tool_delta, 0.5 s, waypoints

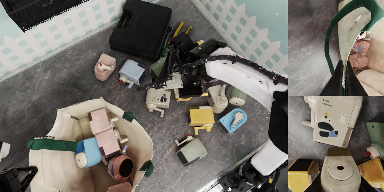R 136 744 297, -6 100 2, -9 -2 100, 46. L -286 627 25, 41 77 48, 83 -54 15, 3. Camera 820, 0 94 35, 100 0 0

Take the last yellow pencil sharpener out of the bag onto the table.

R495497516501499503495 L499500500501501500497
